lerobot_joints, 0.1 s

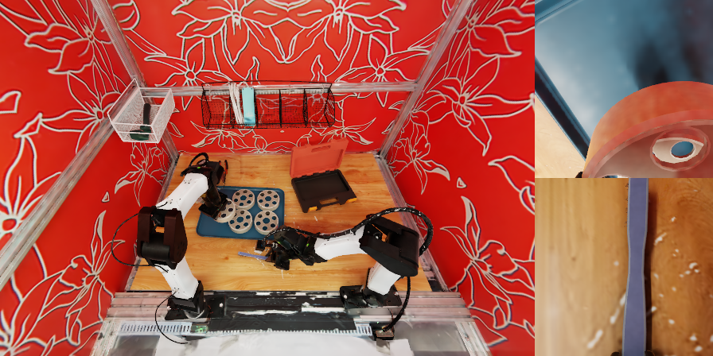R joints 62 97 38 7 -12 -15, 152 44 14, 12 64 -76, 99 -17 1, 15. L joints -12 101 80 -69 0 -71, 313 239 99, 0 -1 -100, 86 -52 0, 41. Camera -143 45 865, 64 -2 -77, -5 -100 -2
{"right_j1.pos": 61.7, "right_j2.pos": 96.6, "right_j3.pos": 38.1, "right_j4.pos": 7.4, "right_j5.pos": -11.7, "right_j6.pos": -15.3, "right_grip.pos": 16, "left_j1.pos": -12.1, "left_j2.pos": 101.0, "left_j3.pos": 80.0, "left_j4.pos": -69.3, "left_j5.pos": -0.1, "left_j6.pos": -70.6, "left_grip.pos": 45}

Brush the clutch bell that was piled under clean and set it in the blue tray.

{"right_j1.pos": 59.3, "right_j2.pos": 99.1, "right_j3.pos": 28.2, "right_j4.pos": 33.2, "right_j5.pos": -17.7, "right_j6.pos": -13.5, "right_grip.pos": 16, "left_j1.pos": -12.1, "left_j2.pos": 101.0, "left_j3.pos": 80.0, "left_j4.pos": -69.3, "left_j5.pos": -0.1, "left_j6.pos": -70.6, "left_grip.pos": 22}
